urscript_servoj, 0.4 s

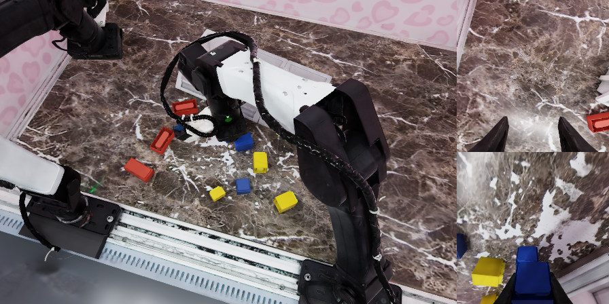R joints 55 123 100 -67 9 -67, 258 16 69, 10 -9 -99, 85 53 4, 31. L joints 2 83 65 -49 -6 -13, 336 334 151, 38 12 -92, 29 -96 0, 51. Camera -93 -75 714, 42 11 -90, 27 -96 1
servoj([0.9541, 2.1491, 1.7480, -1.1720, 0.1504, -1.1769]) # right
rq_move(168) # right
servoj([0.0354, 1.4491, 1.1364, -0.8497, -0.0991, -0.2328]) # left
rq_move(111) # left

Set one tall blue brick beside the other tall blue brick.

servoj([1.0086, 2.2395, 1.7840, -1.1622, 0.1365, -1.1013]) # right
rq_move(255) # right
